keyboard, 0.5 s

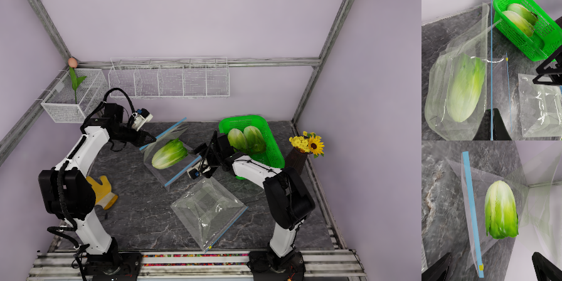R -72 750 496, -75 58 32, -39 -77 50, 91. L -255 668 556, 66 67 33, 68 -34 -65, 3. Camera 894, -1 77 63, 100 1 0

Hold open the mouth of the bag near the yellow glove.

R> a40 f15 w45 L> a30 r10 w32 k3 l3 x3
